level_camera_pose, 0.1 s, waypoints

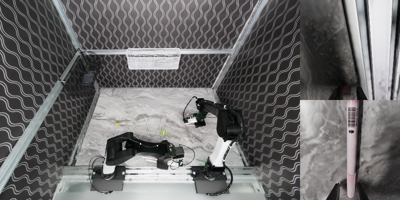R 356 879 462, 1 100 -3, -2 3 100, 22. L 72 876 193, -1 100 0, -18 -1 -98, 24. Camera 899, 0 77 63, 100 1 0
R589720366501600497498503600022 L518719298499600500482499402024

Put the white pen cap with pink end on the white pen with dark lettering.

R586708369501600500499500600023 L514720298500600500482500402023
